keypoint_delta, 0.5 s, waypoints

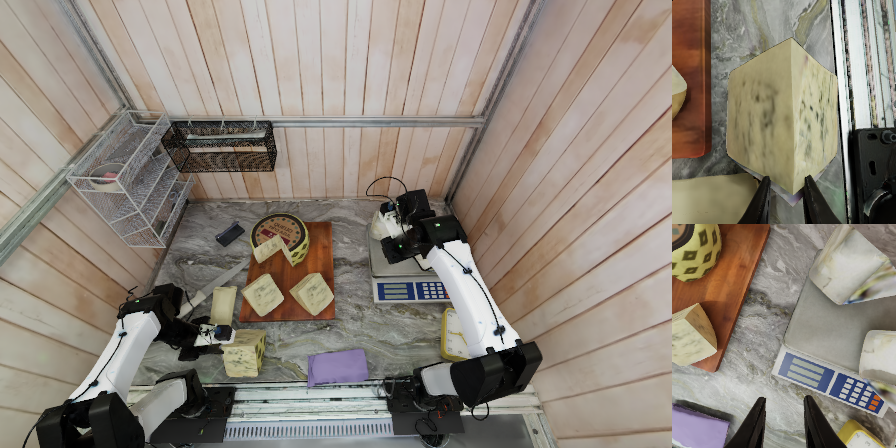R 151 633 425, -18 89 42, 92 1 38, 25. L -313 801 225, 53 85 -1, -1 0 -100, 26. Camera 890, 0 77 63, 100 0 0

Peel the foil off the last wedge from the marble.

R500500500 L496500501491506503493505494
